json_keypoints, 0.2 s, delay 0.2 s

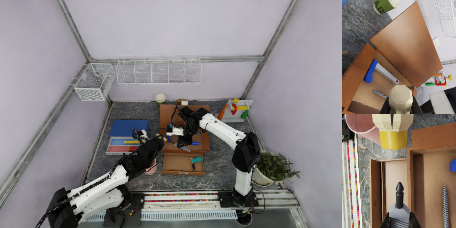R 251 8 161, -24 47 -85, 95 -9 -31, 20. L 268 112 212, 87 -31 -39, 18 -53 83, 19. Camera -115 52 888, 63 0 -77, -1 -100 -1
{"right": {"points": [279.8, -48.6, 262.8, 232.3, 9.3, 166.9, 269.9, 5.9, 154.5]}, "left": {"points": [163.9, 149.4, 258.4, 271.4, 101.3, 228.3, 264.4, 122.0, 195.8]}}

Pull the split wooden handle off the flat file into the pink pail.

{"right": {"points": [277.4, -48.5, 266.0, 239.2, 9.5, 167.7, 258.1, 7.9, 161.4]}, "left": {"points": [163.3, 149.5, 260.2, 268.5, 105.3, 222.0, 265.0, 115.9, 205.4]}}
